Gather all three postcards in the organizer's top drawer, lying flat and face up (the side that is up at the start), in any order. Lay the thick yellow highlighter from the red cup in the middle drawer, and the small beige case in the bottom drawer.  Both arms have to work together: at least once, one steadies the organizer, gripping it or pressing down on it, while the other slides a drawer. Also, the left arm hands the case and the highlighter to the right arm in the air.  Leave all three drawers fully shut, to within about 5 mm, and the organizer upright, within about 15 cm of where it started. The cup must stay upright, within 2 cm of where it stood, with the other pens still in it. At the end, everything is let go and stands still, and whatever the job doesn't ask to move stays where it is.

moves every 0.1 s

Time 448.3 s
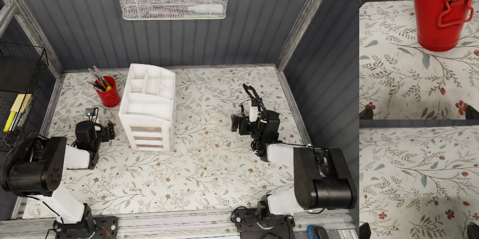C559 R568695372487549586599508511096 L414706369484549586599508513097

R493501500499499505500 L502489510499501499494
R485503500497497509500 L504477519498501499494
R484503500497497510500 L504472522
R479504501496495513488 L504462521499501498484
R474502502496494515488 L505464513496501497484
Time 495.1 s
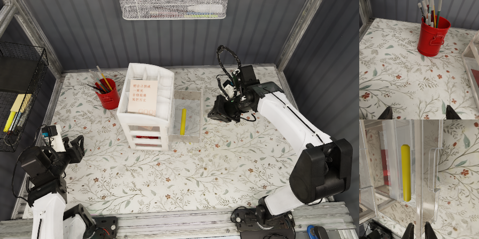C559 R529674355443580520580560492009 L405681338503539592599487502057

R512515501509499516500 L479538476489502506500
R509506506510499513500 L485532480491501504500
R495502507510498514500 L487532479489504505500
R484503506510498515500 L484530477488505506500
R479513501506498515500 L476531474486505507500
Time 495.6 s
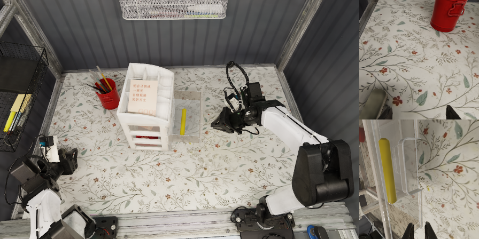C559 R532687352435573520572568488009 L396694330501553585600493503057

R483505503506499512500 L484520481490504505500
R471491511508498514500 L481511484490508507500
R461484516509498516500 L475506484488510508500
R461485514508497515500 L474504485488508507500
R459487512506498515500 L475505484485509505500
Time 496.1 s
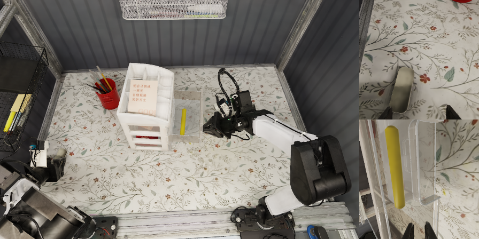C559 R522689351427565520565575490009 L385698325502564577600499498057

R457486513506499516500 L479504482482511504500
R461485512506498515500 L479502484484508503500
R458485512506498516500 L487512490486505502500
R456484512506498517500 L499523494488503499500
R462484510506498515500 L503523496490501498500
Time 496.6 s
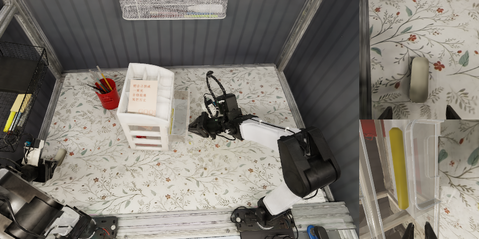C559 R509690353420556520555583490009 L378700324507574567599503487057

R461489506504497514500 L501515497493500499500
R460494503503496512500 L497505496496498501500
R467494503503496510500 L496502495497498501500
R472491504504497508500 L498502495497498500500
R476485508505498507500 L498502495497498500500
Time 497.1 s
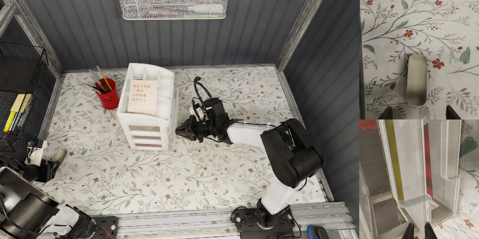C559 R496694351415550516549586488009 L378703324509576564599502485057

R475482509506498507500 L498502495497497500500
R473483509507497506500 L499502495497498500500
R480482510507498506500 L500501496
R486482511507499505500 L501500497
R490482511508500505500
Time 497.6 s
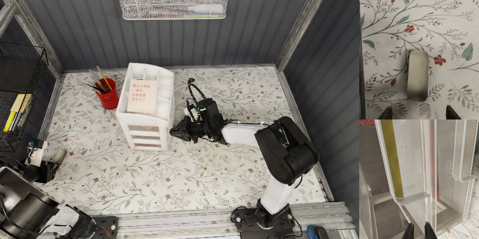C559 R491694350414549514548587488009 L378704323508578562599502485057

R491482511508499505500
R498480510508499506500
R506479509508499507500 L500498501
R520480511508498511500 L499498501
R533482510508497515500 L499498501
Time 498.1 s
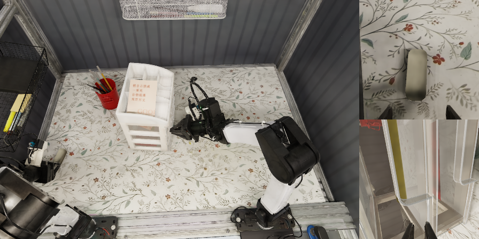C559 R492693352413547515546588488009 L378704323508578562599501486057

R529485506507497513500
R522493507507496512509
R515500511509494512509
R518511515508494512506
R518524519506495508509
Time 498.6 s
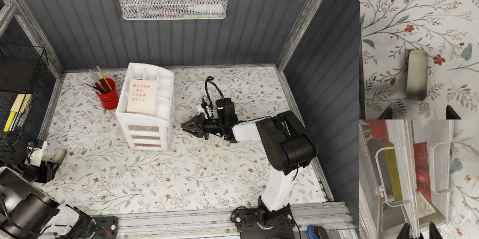C559 R504698358408536517534593487019 L378704323508578562599502486057

R512522517506495506509
R505515516508495505505
R501506517510495505500
R501500516510496505500
R498497513509497504500
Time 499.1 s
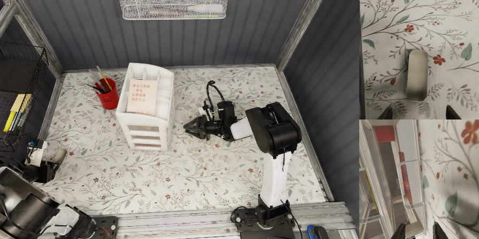C559 R506708363407534515532594487026 L378704323508578562599502486057

R494495510508497503500
R491494508507497503500
R491494508506498503500
R490496506505498503500
R490497506504499502500
